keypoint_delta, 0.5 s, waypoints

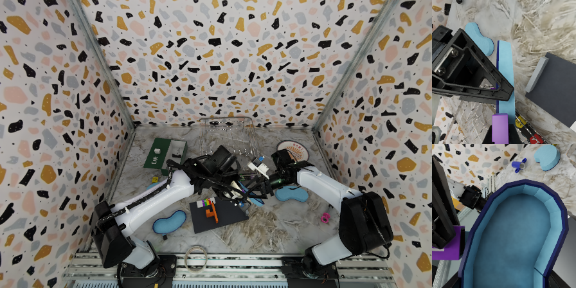R 135 686 337, -92 33 -22, 9 70 71, 67. L 94 636 322, 62 77 14, -62 59 -52, 11. Camera 870, 1 77 64, 100 -2 0

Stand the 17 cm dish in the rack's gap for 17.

R500500500499489489501511511 L499498499505496503497504496
